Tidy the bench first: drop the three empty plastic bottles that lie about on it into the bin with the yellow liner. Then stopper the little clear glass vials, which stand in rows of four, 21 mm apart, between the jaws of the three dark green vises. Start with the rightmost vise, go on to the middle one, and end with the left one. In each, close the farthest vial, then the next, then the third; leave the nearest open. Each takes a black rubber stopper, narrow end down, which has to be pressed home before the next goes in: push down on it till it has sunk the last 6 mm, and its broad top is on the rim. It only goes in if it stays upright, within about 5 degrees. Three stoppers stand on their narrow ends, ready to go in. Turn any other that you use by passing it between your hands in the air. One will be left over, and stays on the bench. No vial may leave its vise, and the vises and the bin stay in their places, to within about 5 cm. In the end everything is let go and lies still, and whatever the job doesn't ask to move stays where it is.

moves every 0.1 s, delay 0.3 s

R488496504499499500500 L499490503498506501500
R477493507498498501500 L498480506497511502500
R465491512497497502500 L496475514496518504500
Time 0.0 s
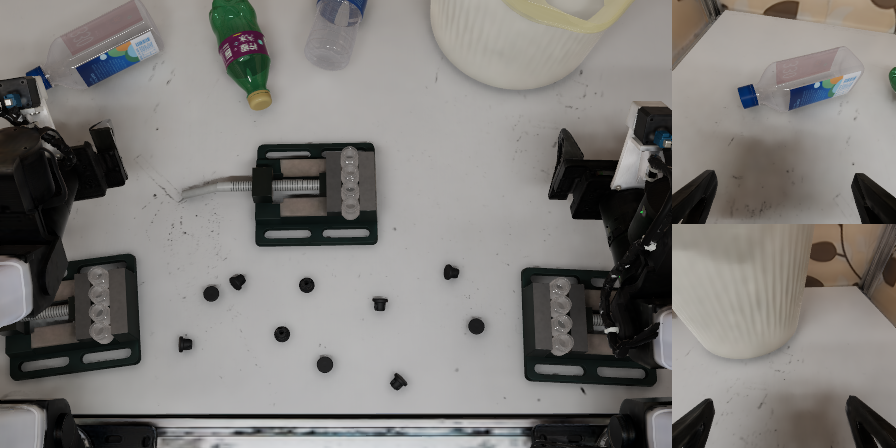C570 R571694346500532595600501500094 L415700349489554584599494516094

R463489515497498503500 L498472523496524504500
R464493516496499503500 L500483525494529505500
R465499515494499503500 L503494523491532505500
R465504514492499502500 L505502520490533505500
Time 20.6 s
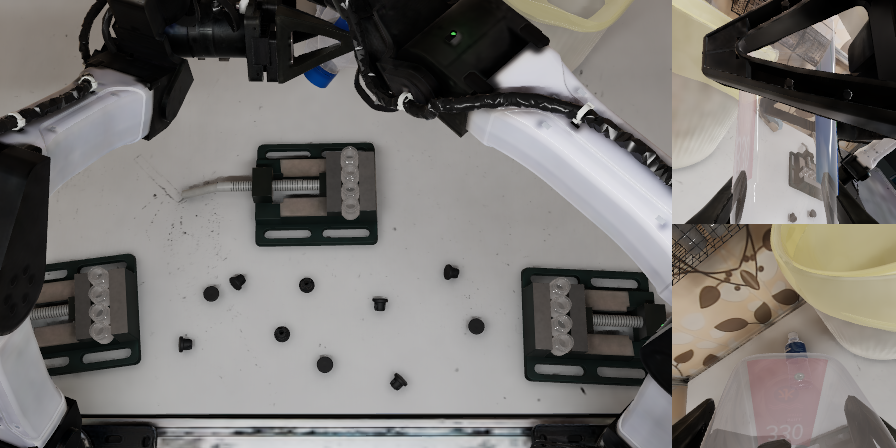C570 R506649367500555583583547469075 L497656357600501500501447415052

R498486504505500501460 L501502498
R498486504505500501460 L501502498
R499487504505501501460 L501502498
R499487504505501501490 L501502498
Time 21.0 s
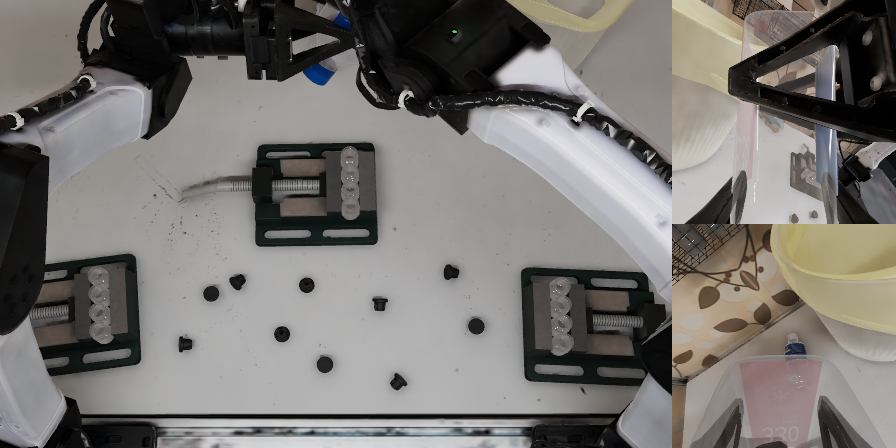C570 R507649368500555583583547469052 L497656357600501501501448415052

R500488504504501501490 L500503498
R501489503504501501490 L500503498
R502490503504502501490 L500503498
R501491502503502501490 L500504497
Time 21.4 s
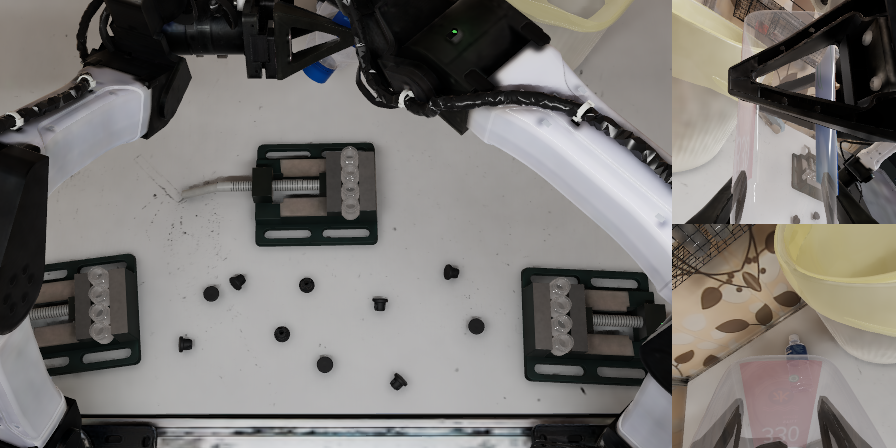C570 R506648368499554584583547470052 L497655358600500502502449414052

R502491502503502501490 L501504497
R502491502503502501490 L500504497497501501490
R503492502503502501490 L501505497497501501490
R502493502503502501490 L501505497497501501490
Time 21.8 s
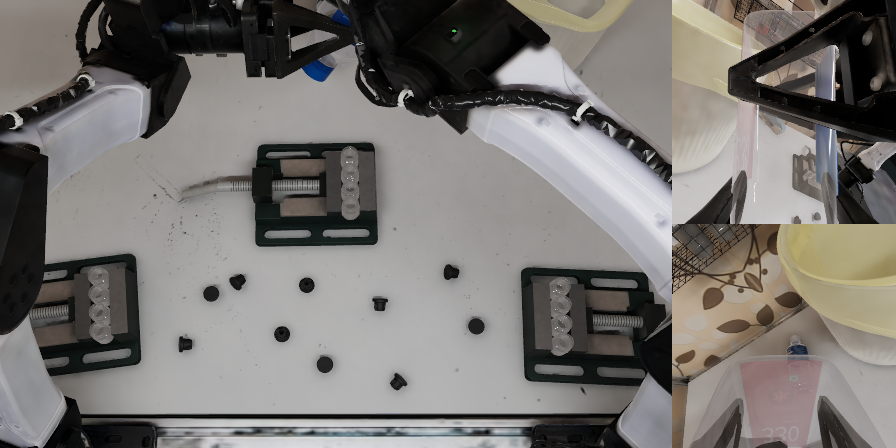C570 R506648368499554584583547471052 L497655358600500502502449414052

R502493502503502501490 L501505497497501501490
R502493502503502501490 L501505497497501501490
R503493502502502501490 L501505497497501501490
R502493502502502501490 L501505497
R502494501502502501490 L501505498
R501495501 L502506498
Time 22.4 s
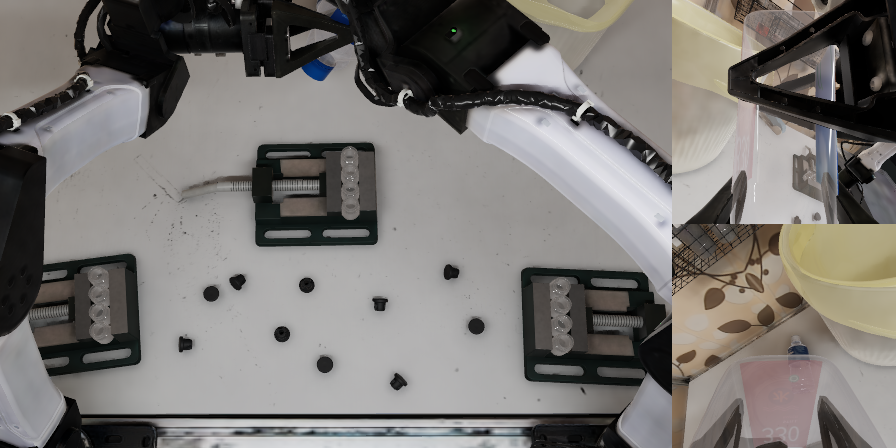C570 R506647368499554584584547471052 L496655358600500503502449414052

R502496501 L502507498497501501490
R502496501 L502507498497501501490
R502497501 L502507498497501501490
R502497501 L502507498497501501490
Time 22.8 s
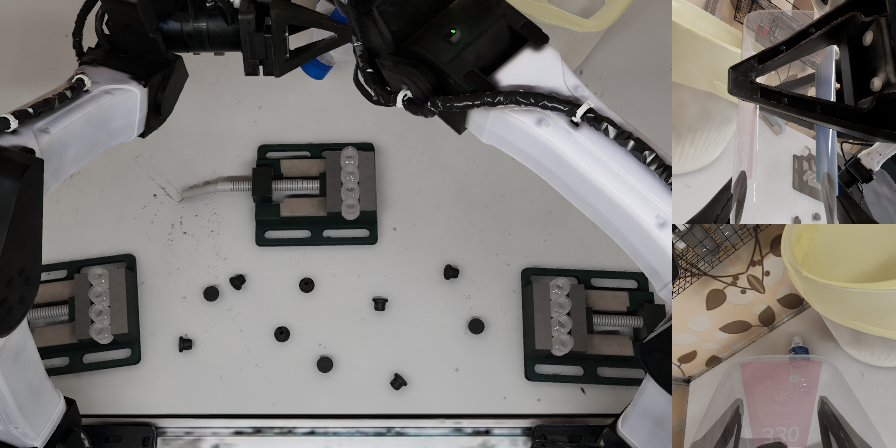C570 R506647368499553585584547472052 L496654358600500502502449414052

R501497501 L502507498497501501490
R501497501 L502507498497501501490
R501497501 L502507498497501501490
R502497501 L502507498497501501490
R501497501 L502508498497501501490
R501497501 L502508499
R501497501 L502508499497501501540
R501497501 L502507499497501501540
L502507499498501501536
R497524492491494496490 L500496505505498499505
R494540488486491492490 L497490509509497498500
